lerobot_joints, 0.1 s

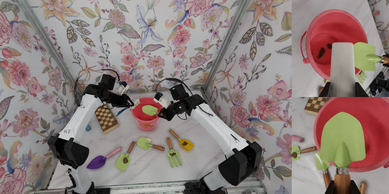R joints 22 92 91 -58 -23 -19, 339 -100 238, 30 54 -79, 76 -64 -14, 21. L joints -18 112 121 -70 33 -8, 399 76 271, 23 -63 -74, -40 -75 52, 33. Camera -58 -13 822, 68 -1 -73, -5 -100 -3
{"right_j1.pos": 22.3, "right_j2.pos": 91.8, "right_j3.pos": 90.8, "right_j4.pos": -57.8, "right_j5.pos": -22.5, "right_j6.pos": -19.0, "right_grip.pos": 23, "left_j1.pos": -18.4, "left_j2.pos": 111.6, "left_j3.pos": 121.1, "left_j4.pos": -70.3, "left_j5.pos": 32.6, "left_j6.pos": -7.9, "left_grip.pos": 35}

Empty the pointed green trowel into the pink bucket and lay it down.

{"right_j1.pos": 22.3, "right_j2.pos": 91.9, "right_j3.pos": 90.5, "right_j4.pos": -58.3, "right_j5.pos": -22.4, "right_j6.pos": -19.0, "right_grip.pos": 0, "left_j1.pos": -18.0, "left_j2.pos": 112.9, "left_j3.pos": 122.2, "left_j4.pos": -70.2, "left_j5.pos": 32.5, "left_j6.pos": -8.1, "left_grip.pos": 0}
